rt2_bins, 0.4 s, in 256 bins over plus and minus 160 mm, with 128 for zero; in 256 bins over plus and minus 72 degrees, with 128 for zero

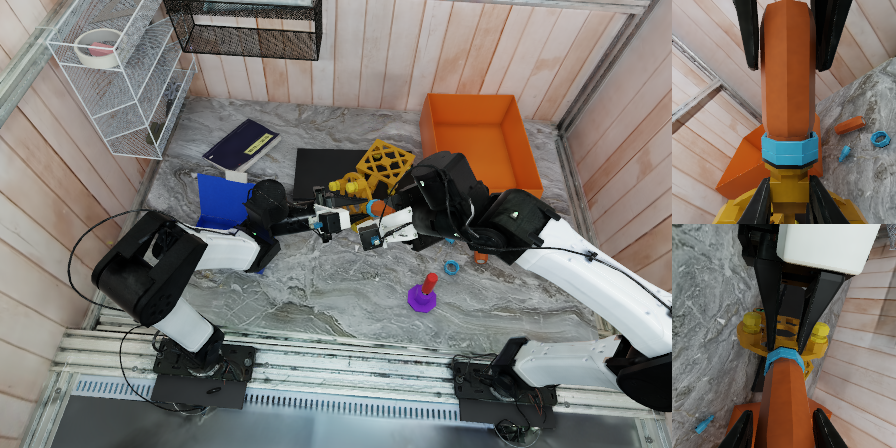R 225 -48 275, 52 48 -71, 64 33 70, 39. L 265 6 218, 24 -97 3, -72 -20 -67, 22. Camera -186 33 894, 52 3 -85, 7 -100 1

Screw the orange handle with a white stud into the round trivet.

0 128 128 128 128 128 128 172 128 128 128 128 128 128 255
